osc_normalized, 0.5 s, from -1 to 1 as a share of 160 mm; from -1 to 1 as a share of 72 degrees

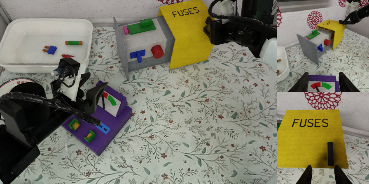R 531 -241 204, 75 26 -61, 30 -95 -4, 36. L 299 113 251, 79 -55 -27, -58 -82 0, 49. Camera 15 5 708, 49 -1 -87, -1 -100 0

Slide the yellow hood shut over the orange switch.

[0.001, -0.002, -0.003, 0.000, -0.001, 0.003, 0.23, 0.000, 0.000, 0.000, 0.000, 0.000, 0.000, -0.05]
